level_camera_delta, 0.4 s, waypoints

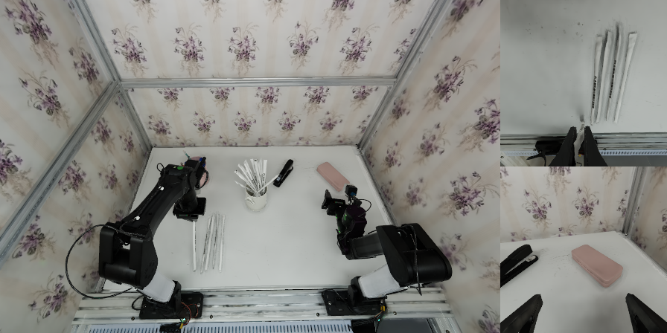R 356 759 497, 12 17 98, 99 4 -12, 84. L -202 740 379, 0 100 -4, 100 0 0, 6. Camera 877, 0 76 65, 100 0 0

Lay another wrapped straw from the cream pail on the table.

R500500500 L502578540499499501498
